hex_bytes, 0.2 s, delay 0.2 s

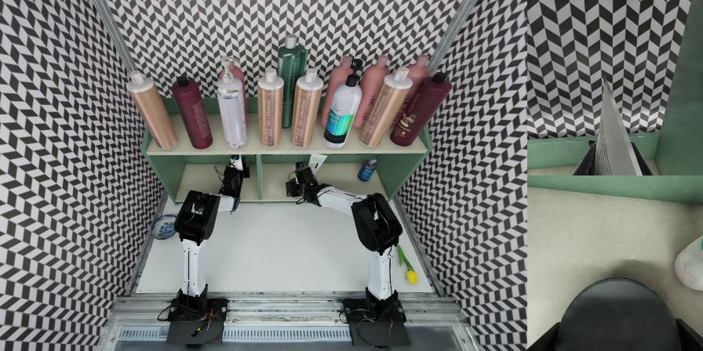R 147 823 604, -14 70 70, 98 1 18, 85. L -113 724 689, 9 0 100, 100 -2 -9, 25. Camera 899, -1 78 63, 100 1 0

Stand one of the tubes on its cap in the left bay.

8057FE7FC7F88007FA8728088027F9800800800FFF
